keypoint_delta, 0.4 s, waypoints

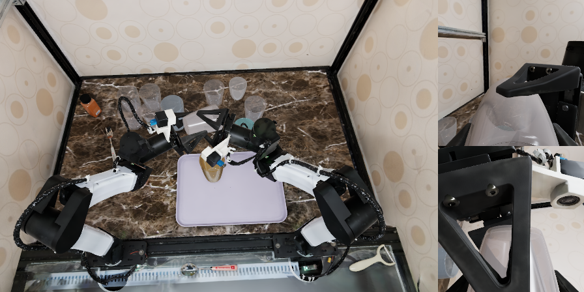R -60 654 412, -93 -11 34, 13 -99 4, 71. L -70 656 408, 89 -20 42, 42 -1 -91, 68. Camera 942, -1 89 46, 100 1 0

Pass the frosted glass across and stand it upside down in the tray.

R499500499497520496503478499 L501498501483500536517497462
